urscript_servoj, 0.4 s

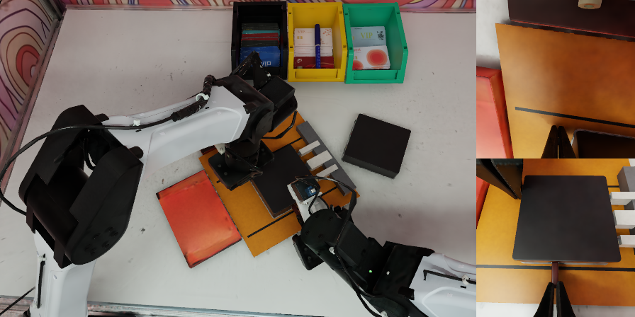R joints 58 80 21 9 19 20, 205 -75 30, 61 36 -71, 51 -86 0, 6. L joints -44 124 92 -62 -1 -80, 288 40 19, -5 7 -100, 60 -79 -9, 0. Camera 18 3 696, 42 6 -91, 2 -100 -5
servoj([1.0175, 1.3877, 0.3631, 0.1559, 0.3260, 0.3479]) # right
rq_move(240) # right
servoj([-0.7665, 2.1723, 1.6011, -1.0770, -0.0157, -1.3971]) # left
rq_move(255) # left

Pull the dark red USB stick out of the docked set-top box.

servoj([0.9991, 1.3989, 0.3609, 0.1721, 0.3346, 0.3366]) # right
rq_move(255) # right
servoj([-0.7813, 2.1704, 1.6421, -1.0512, 0.0141, -1.4117]) # left
